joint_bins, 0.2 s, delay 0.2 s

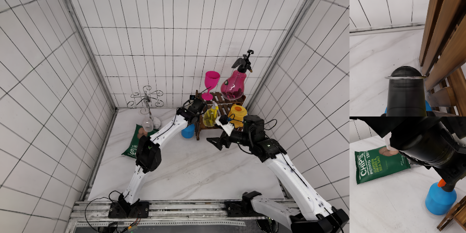R joints 17 62 64 -33 -33 -21, 278 -118 318, 52 73 -44, 83 -56 5, 92. L joints -42 128 128 -46 -27 -26, 483 -31 225, 74 -8 -66, -11 -99 0, 29. Camera -117 84 894, 65 -2 -76, -1 -100 2

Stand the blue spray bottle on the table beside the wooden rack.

128 128 128 128 128 128 255 128 128 128 128 128 128 0
